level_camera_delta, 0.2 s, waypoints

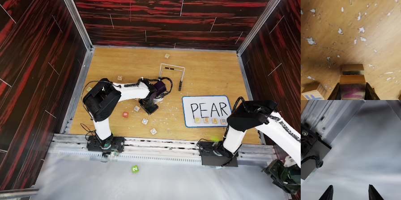R 490 714 17, 0 100 0, 62 -1 -78, 49. L -14 852 376, 0 100 1, 66 1 -75, 29. Camera 889, 0 89 46, 100 0 0

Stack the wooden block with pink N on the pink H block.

R500500500500501500501 L501500498500500500471
